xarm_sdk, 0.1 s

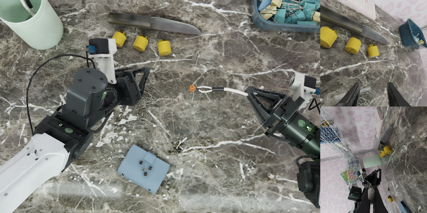R 357 -204 131, 69 70 -18, -25 0 -97, 5. L 414 39 83, 64 -56 -54, -15 -77 62, 43. Camera 225 4 768, 16 -2 -99, -1 -100 2
right.set_servo_cartesian([356.7, -204.2, 131.1, -100.4, 10.3, -46.3])
right.set_gripper_position(48)
left.set_servo_cartesian([414.5, 38.6, 83.3, 131.0, -35.2, 22.2])
left.set_gripper_position(398)

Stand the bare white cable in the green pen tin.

right.set_servo_cartesian([356.7, -204.2, 131.2, -100.4, 10.3, -46.2])
right.set_gripper_position(0)
left.set_servo_cartesian([386.7, -5.8, 134.9, 112.1, -18.0, 37.8])
left.set_gripper_position(403)
